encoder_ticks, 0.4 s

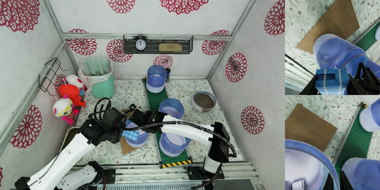R joints 63 106 89 -51 33 12, 276 37 185, 67 5 -74, 54 -73 43, 9. L joints -40 58 63 -68 -3 -103, 178 165 223, 39 -25 -89, 79 -40 46, 45. Camera -113 80 888, 62 -4 -78, -4 -100 2
2765,3249,3062,1464,2427,2181,9,1588,2709,2760,1276,2009,878,45

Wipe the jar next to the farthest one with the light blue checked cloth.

2763,3257,3061,1470,2418,2185,0,1808,2757,2796,1285,2158,1176,0
